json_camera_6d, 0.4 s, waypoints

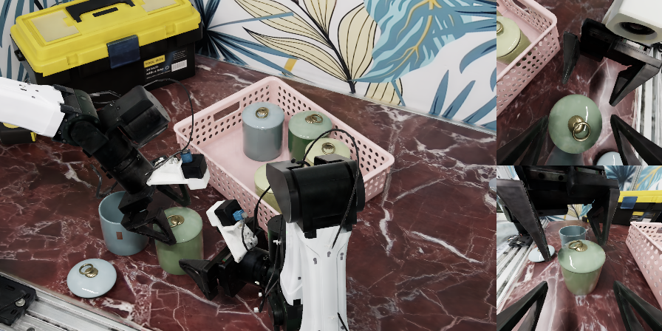R -69 131 1337, -78 -24 58, 60 -54 59, 89. L -116 85 1336, 57 69 44, -21 64 -74, 89. Camera 1060, -1 -74 -67
{"right": {"position": [-0.069, 0.131, 1.337], "rotation": [-0.175, -0.808, -0.563, 0.601, -0.541, 0.589], "gripper": 0.089}, "left": {"position": [-0.116, 0.085, 1.336], "rotation": [0.792, -0.334, -0.511, -0.207, 0.640, -0.740], "gripper": 0.089}}

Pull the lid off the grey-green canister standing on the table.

{"right": {"position": [-0.070, 0.133, 1.342], "rotation": [-0.170, -0.822, -0.543, 0.622, -0.517, 0.588], "gripper": 0.089}, "left": {"position": [-0.116, 0.079, 1.332], "rotation": [0.777, -0.343, -0.528, -0.208, 0.652, -0.730], "gripper": 0.089}}
